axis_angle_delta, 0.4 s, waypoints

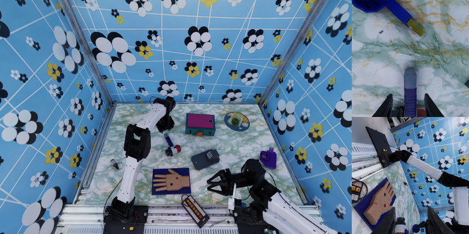R 84 -77 185, -14 99 -8, 31 13 94, 44. L 441 138 73, 4 1 -100, 42 -91 0, 43. Camera -119 67 883, 64 0 -77, 1 -100 0

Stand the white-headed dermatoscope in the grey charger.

right position: -1.7 0.9 -3.2; rotation: -0.51 -0.46 0.72 7.3; gripper: 4.3
left gripper: 4.2
